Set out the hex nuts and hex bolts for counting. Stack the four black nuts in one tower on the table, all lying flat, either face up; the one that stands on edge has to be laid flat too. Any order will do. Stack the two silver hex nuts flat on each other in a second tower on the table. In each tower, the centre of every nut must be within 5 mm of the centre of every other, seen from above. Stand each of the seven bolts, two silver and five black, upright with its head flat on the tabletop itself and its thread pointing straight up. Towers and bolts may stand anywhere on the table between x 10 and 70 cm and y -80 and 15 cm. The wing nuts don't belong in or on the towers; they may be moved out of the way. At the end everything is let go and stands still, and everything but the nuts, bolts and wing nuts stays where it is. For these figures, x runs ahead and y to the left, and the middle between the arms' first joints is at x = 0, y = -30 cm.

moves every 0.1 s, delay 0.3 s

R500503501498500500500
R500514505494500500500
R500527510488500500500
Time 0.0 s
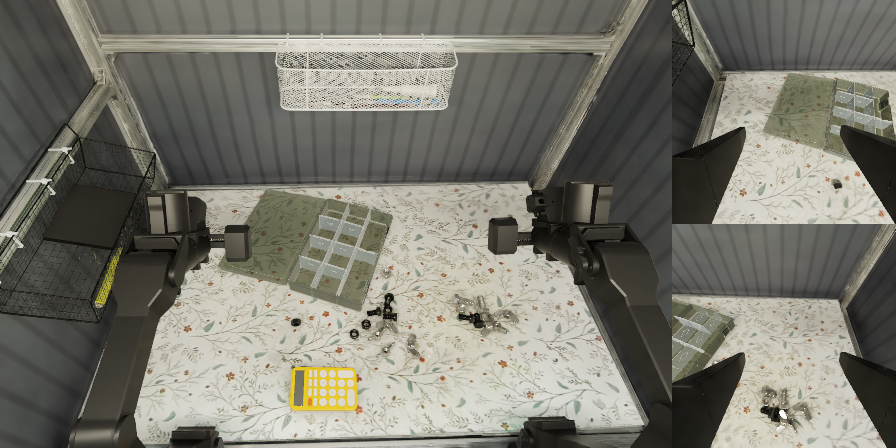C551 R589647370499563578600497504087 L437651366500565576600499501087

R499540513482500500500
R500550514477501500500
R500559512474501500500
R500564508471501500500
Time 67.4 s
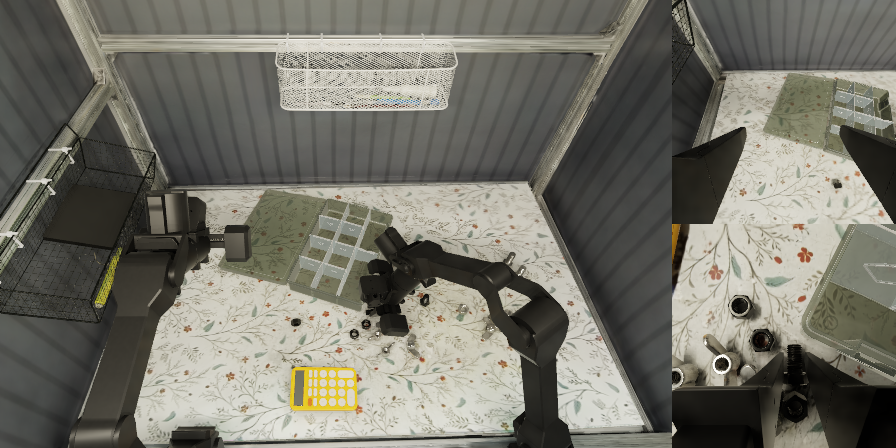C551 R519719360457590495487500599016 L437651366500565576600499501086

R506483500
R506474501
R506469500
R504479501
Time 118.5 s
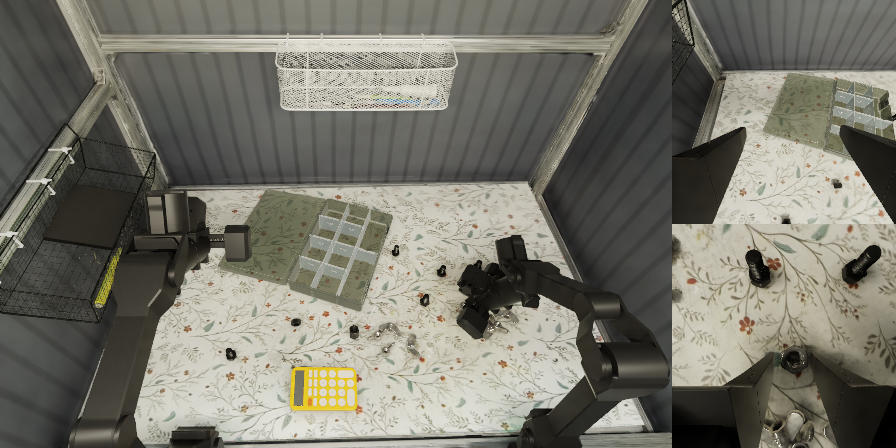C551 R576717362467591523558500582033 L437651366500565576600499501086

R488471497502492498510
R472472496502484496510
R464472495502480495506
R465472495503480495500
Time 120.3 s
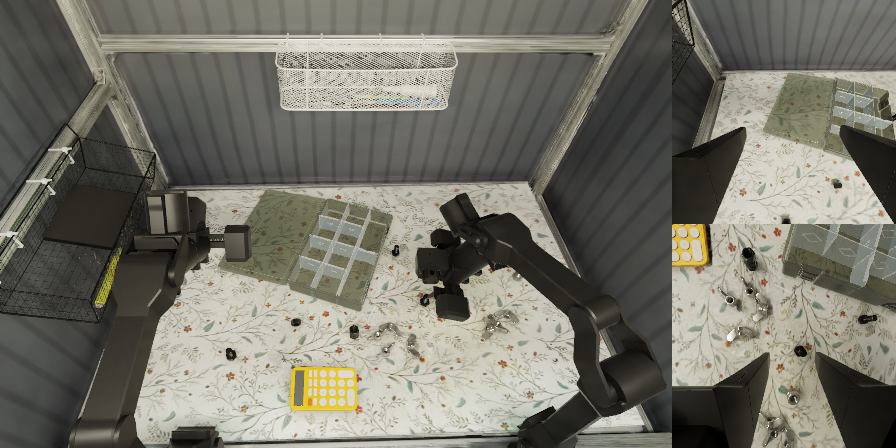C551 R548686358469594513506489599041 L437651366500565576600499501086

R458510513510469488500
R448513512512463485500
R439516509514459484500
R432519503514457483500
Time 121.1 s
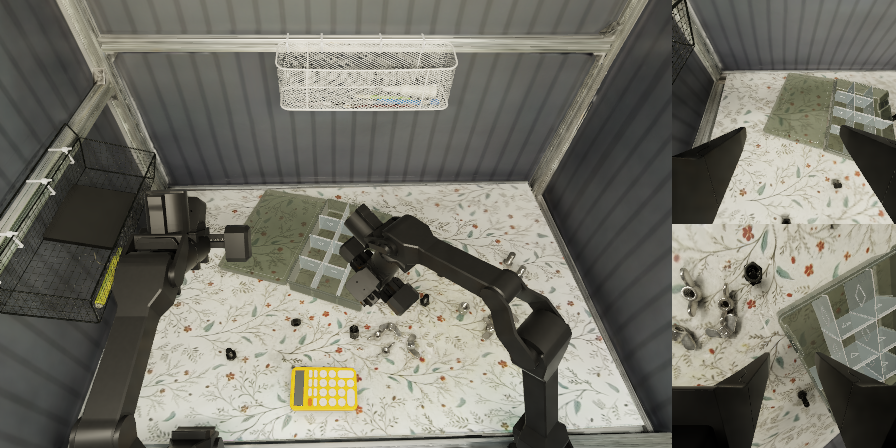C551 R514696364487597520427477565041 L437651366500565576600499501086

R443521474512466486500
R454518475510472489500
R467514479508479491500
R481509488505487495500
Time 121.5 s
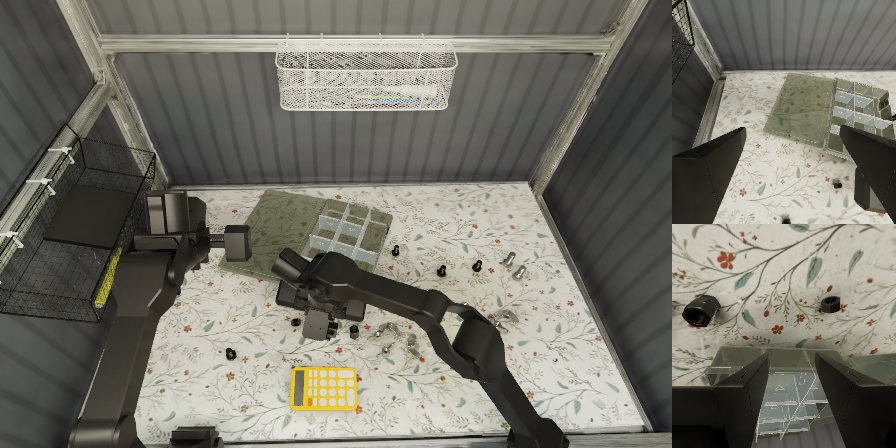C551 R486706356494594533401490511041 L437651366500565576600499501086

R492503496502495498500
hold
hold
hold
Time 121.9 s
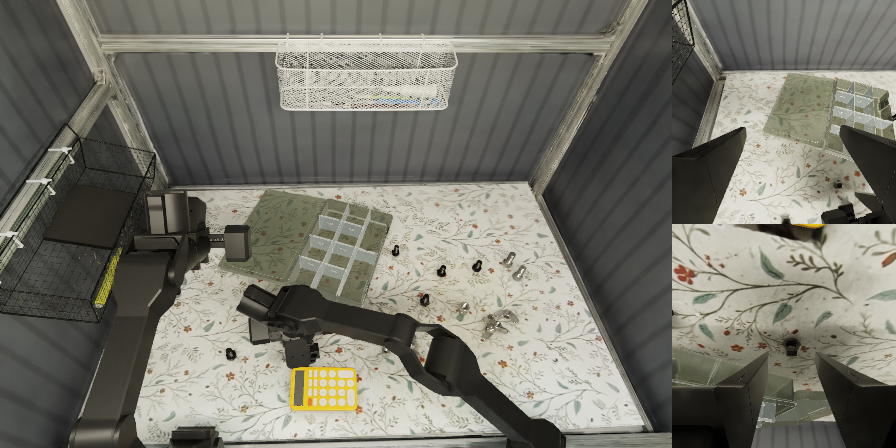C551 R475711348494592540401500484041 L437651366500565576600499501086

hold
R500504503500500500492
R499509505501500501492
R498511505
R499511505500500500505
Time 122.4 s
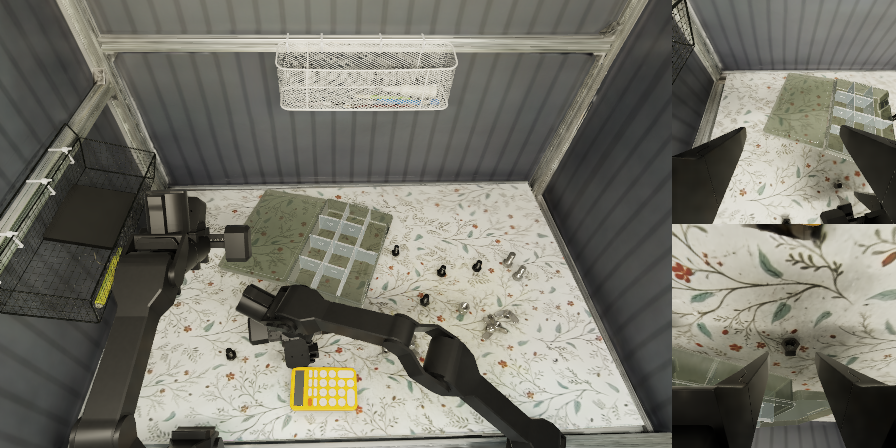C551 R474711349494592540401501484039 L437651366500565576600499501086

R499510505
R499512505
R499510504
R499508503
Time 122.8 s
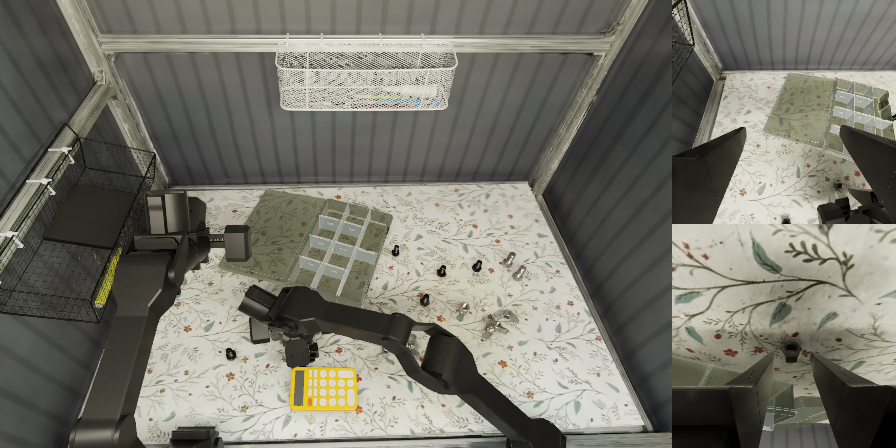C551 R474715351494591540401500485033 L437651366500565576600499501086

R499506503
R499505502
R499504501
R500502501
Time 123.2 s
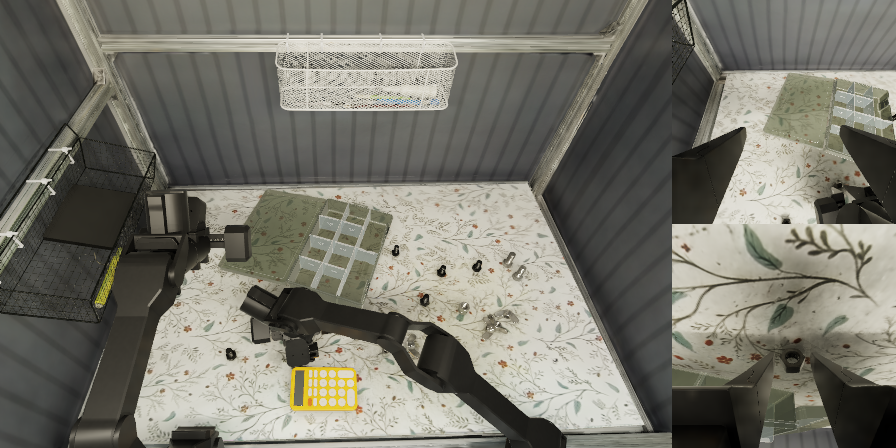C551 R474719352494591540401500485033 L437651366500565576600499501086

R500500500500500500484
R500500500500500500484
R499500500500500500494
hold
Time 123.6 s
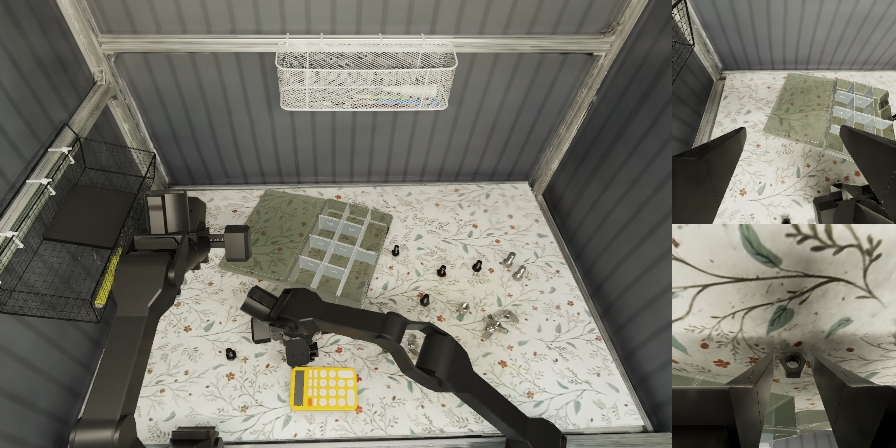C551 R474720353494591540401500485028 L437651366500565576600499501086

hold
hold
R501495500500500500506
R501490498
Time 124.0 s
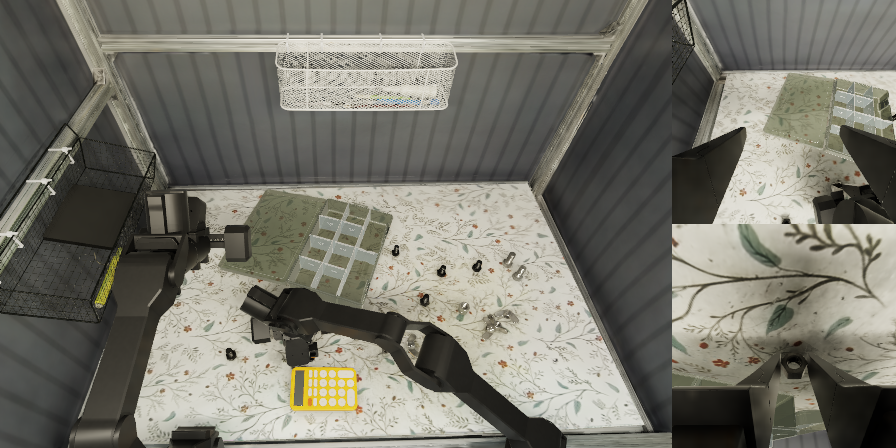C551 R474720353494591540401500485021 L437651366500565576600499501086

R500482496
R500477495
R517470495499506505500
R534465494498512510500
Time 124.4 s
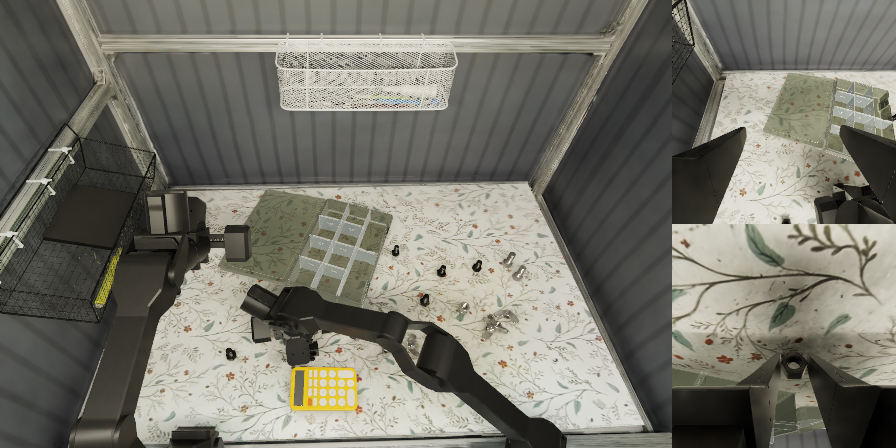C551 R474718353494591540401500485021 L437651366500565576600499501086

R526477497498510508500
R508492499499503503500
hold
hold
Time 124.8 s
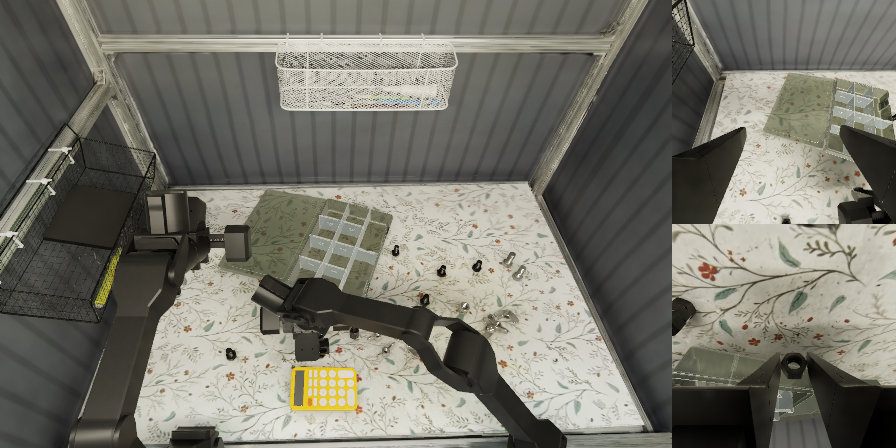C551 R481706351491591540400493494021 L437651366500565576600499501086

hold
hold
R500500500500501501500
R499500501500503503500
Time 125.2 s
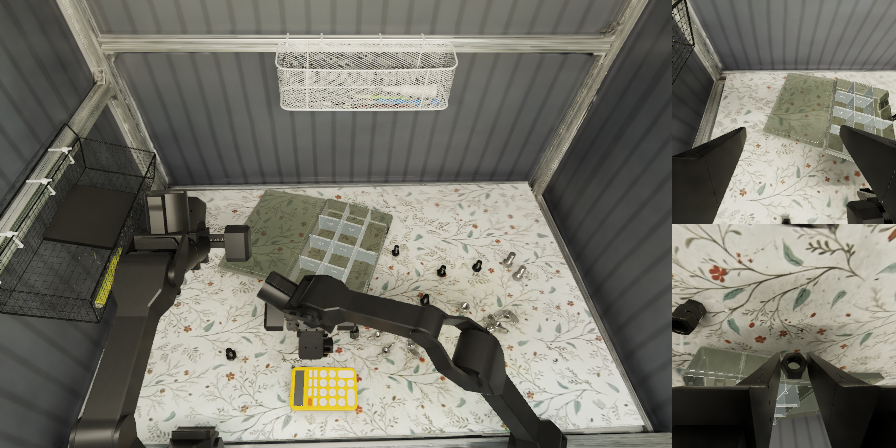C551 R482705350490592539400491495021 L437651366500565576600499501086

R500503502499506505500
R500504502498509508500
R500504504497512511500
R500505505496514514500
R501505506495516516500
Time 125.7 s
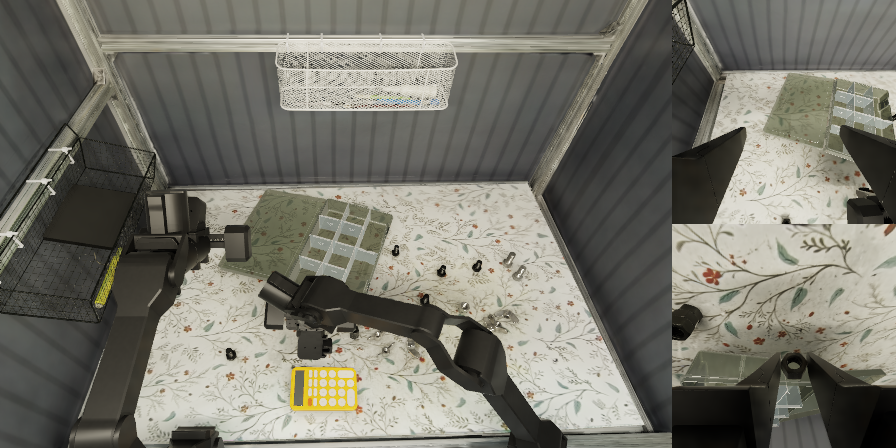C551 R482706351488591539401487500021 L437651366500565576600499501086

R502505506494518518500
R503505506493520520500
R503506505492521521500
R504504505491521522500
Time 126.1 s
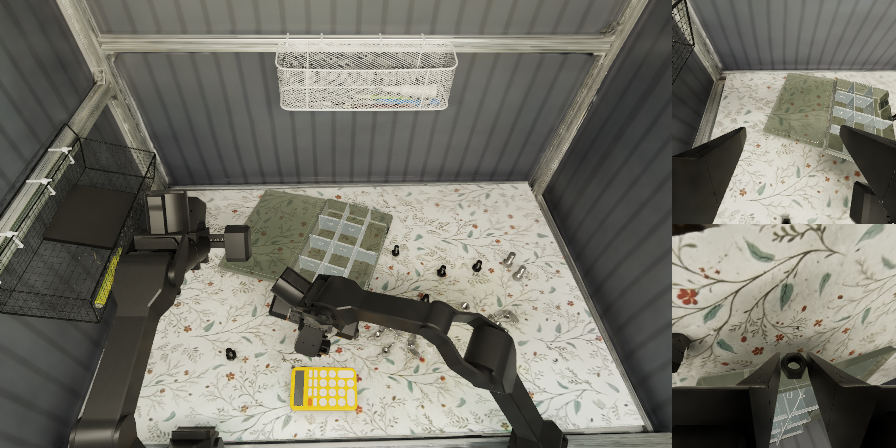C551 R483708353478590538407469521021 L437651366500565576600499501086

R507504505490521523500
R508502504489522524500
R510501502488521524500
R511500501487521524500
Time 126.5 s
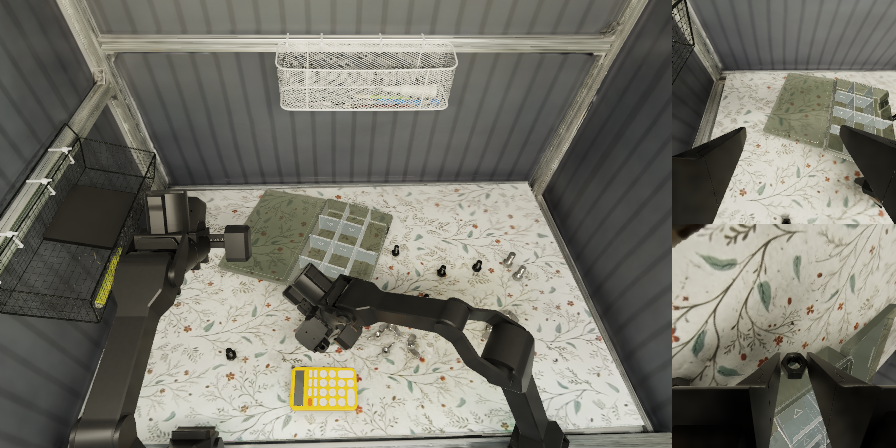C551 R484710355464586537431449551021 L437651366500565576600499501086

R512499500487520524500
R514498498486519524500
R515497496485517524500
R516495495485516523500
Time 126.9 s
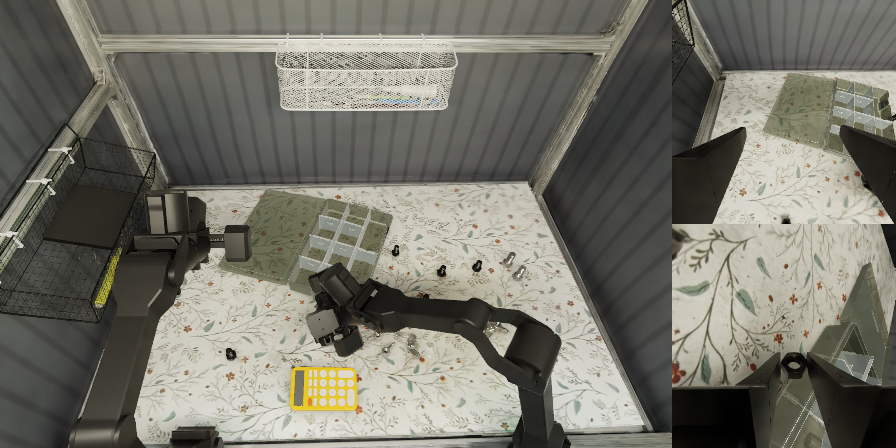C551 R488710357448577537469442575021 L437651366500565576600499501086

R517494494485514523500
R517494492486513521500
R516493490486511520500
R516493490487510519500
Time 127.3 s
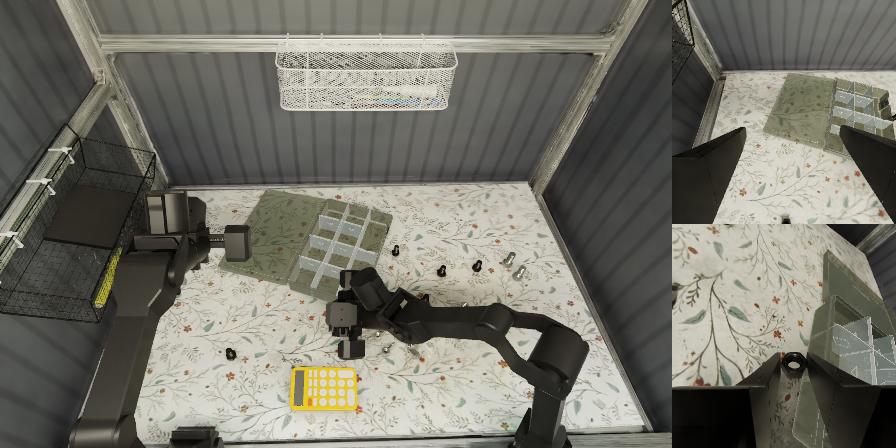C551 R495708355434564538507454589021 L437651366500565576600499501086

R516493490488508517500
R516494490489507515500
R513494490490505513500
R511495491491504511500
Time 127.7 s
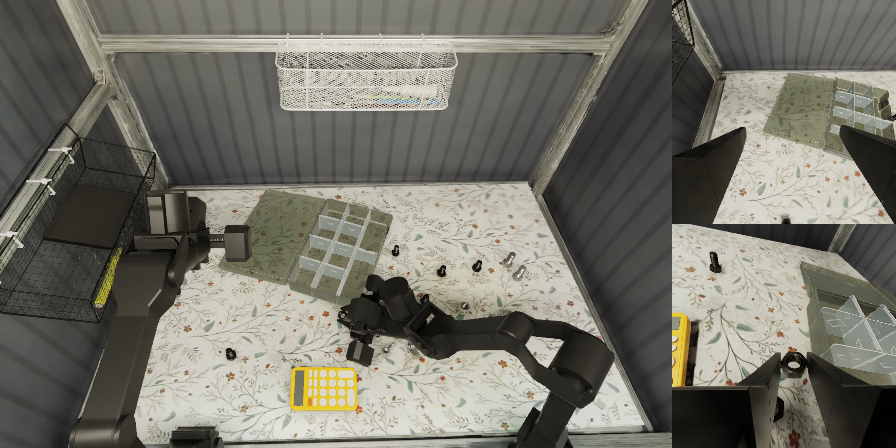C551 R501705352424552539531476592022 L437651366500565576600499501086

R509495493494503509500
R507497495496502506500
R504498497497501504500
R501499498
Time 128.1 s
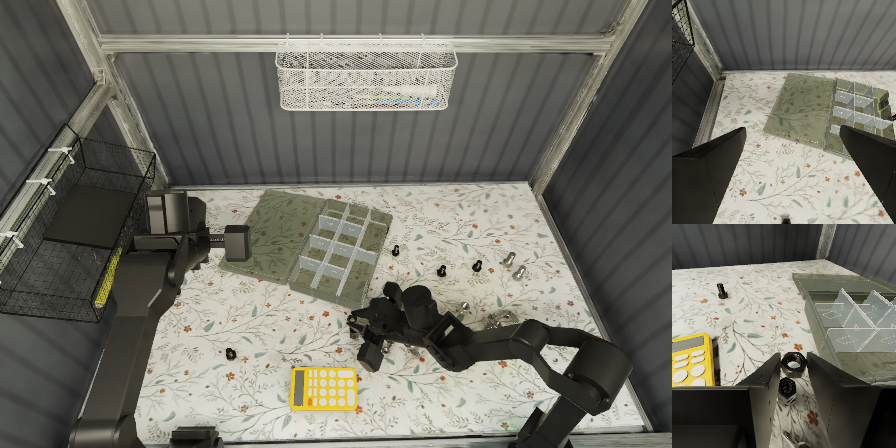C551 R506703348418543539540494591022 L437651366500565576600499501086

hold
hold
hold
hold
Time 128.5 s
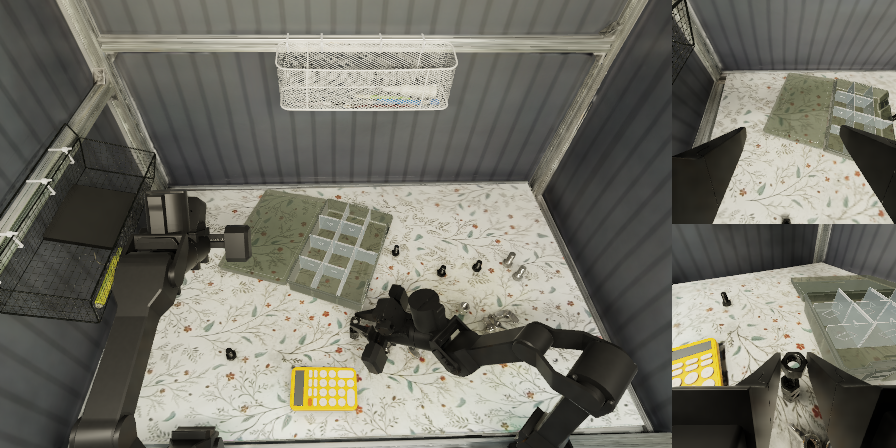C551 R508702347417540539542500591022 L437651366500565576600499501086

hold
R500504500
R500509500
R500512499
R500512499
R500511500
R500511500
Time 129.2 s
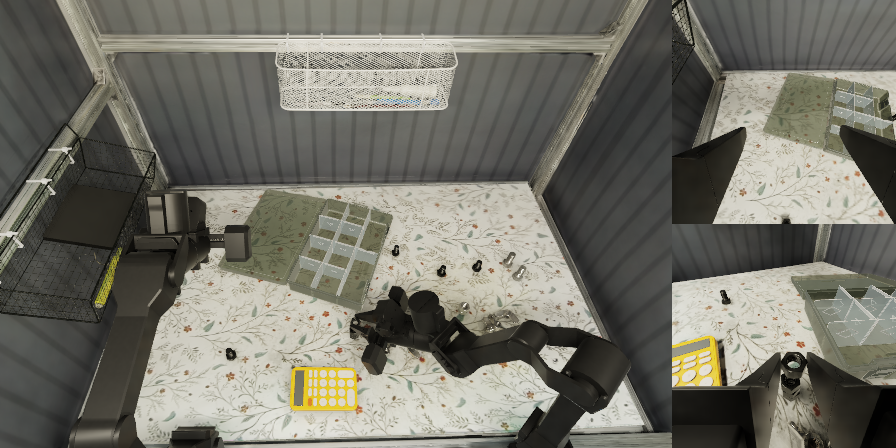C551 R508704347417540539542500591022 L437651366500565576600499501086

R499508500
R500507500
R500504500
R500503500
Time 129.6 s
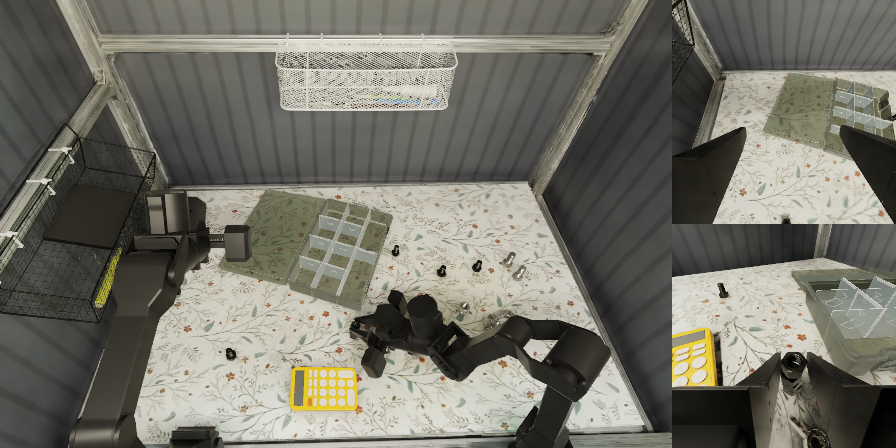C551 R508709347417540539542499591022 L437651366500565576600499501086

R499501499500500500514
R500501500500500500512
R500500500500500500507
R500499500499500500495
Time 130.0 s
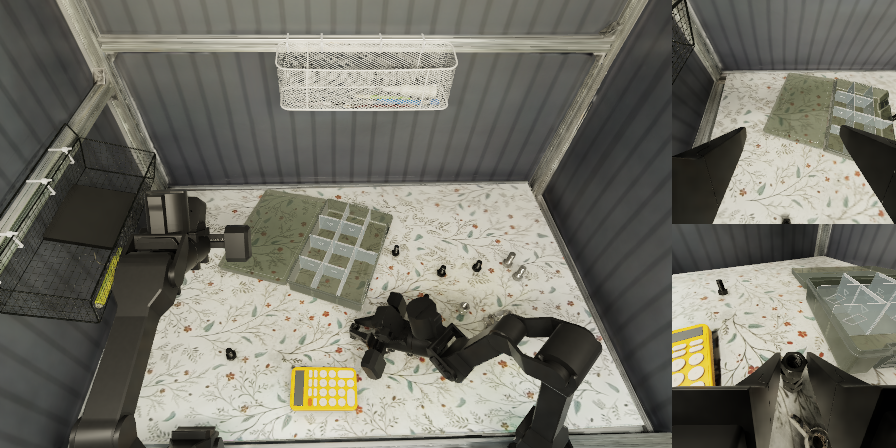C551 R508710347417540539542499591023 L437651366500565576600499501086

R503493499
R505489498
R508477496
R510467494
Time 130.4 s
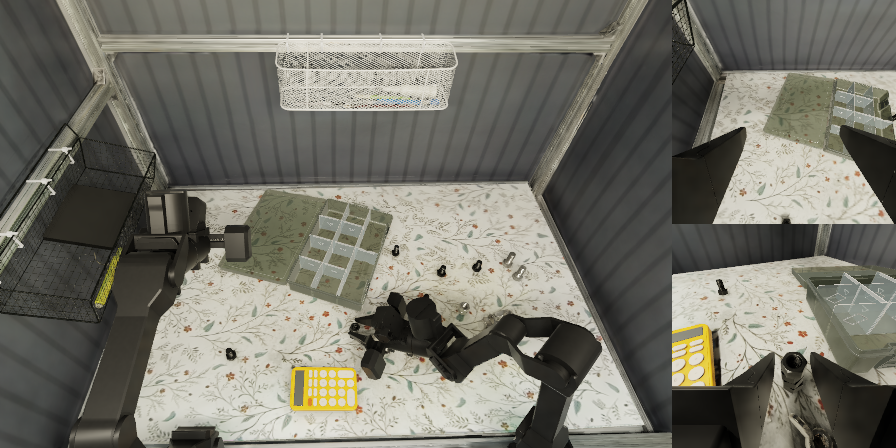C551 R508710347417540538542500591032 L437651366500565576600499501086

R507460496
R503458498
R501456500
R501456500
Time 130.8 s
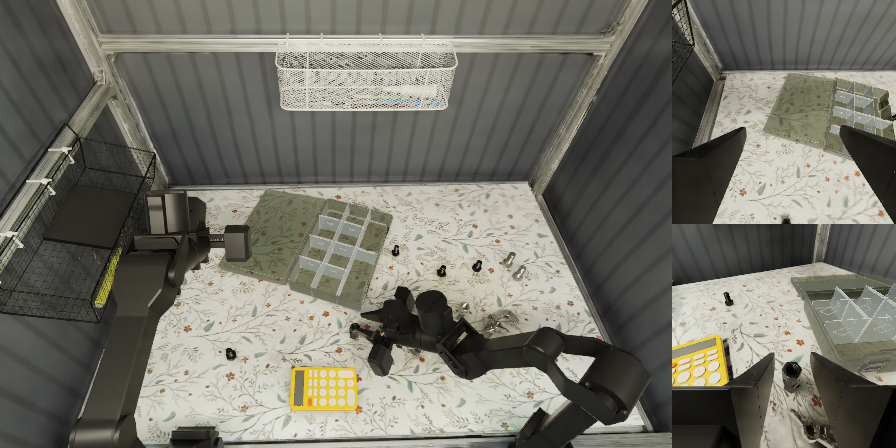C551 R511699346417540538542501591032 L437651366500565576600499501086

R500474500
R500491499
hold
hold
